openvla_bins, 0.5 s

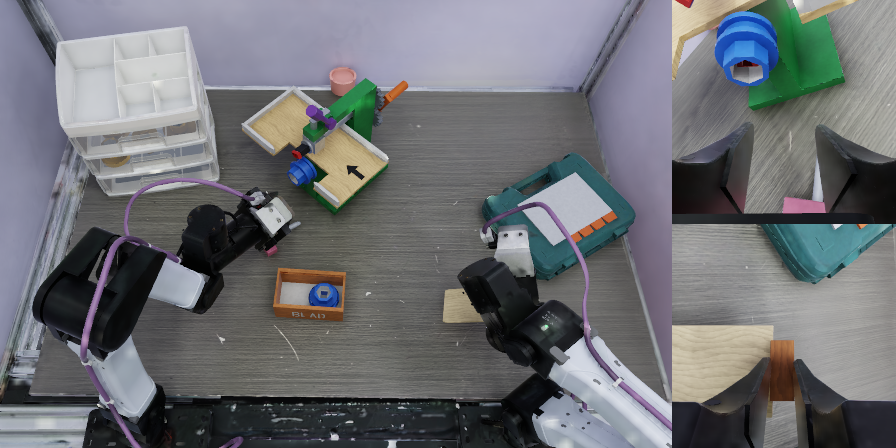R 301 119 918, 34 -32 89, 92 -10 -39, 17. L -100 -33 1029, 68 -54 49, 61 79 4, 46. Camera 980, 0 -49 -87

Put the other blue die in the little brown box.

128 128 128 128 128 128 2 131 124 131 128 128 127 133
